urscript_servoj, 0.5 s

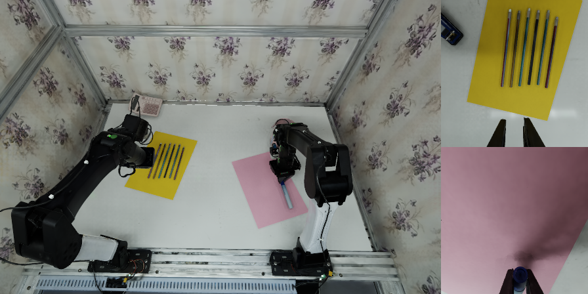R joints 6 117 81 -70 2 -7, 304 -273 28, -24 -6 -97, 23 -97 0, 11. L joints -15 81 67 -56 -4 -13, 304 238 154, 36 0 -93, 0 -100 0, 15. Camera -118 -30 868, 57 0 -82, 1 -100 1
servoj([0.0985, 2.0367, 1.4087, -1.2164, 0.0332, -0.1238]) # right
rq_move(224) # right
servoj([-0.2543, 1.4114, 1.1760, -0.9804, -0.0730, -0.2328]) # left
rq_move(211) # left

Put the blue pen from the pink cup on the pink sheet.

servoj([0.0985, 2.0367, 1.4032, -1.2177, 0.0339, -0.1224]) # right
rq_move(185) # right
rq_move(209) # left
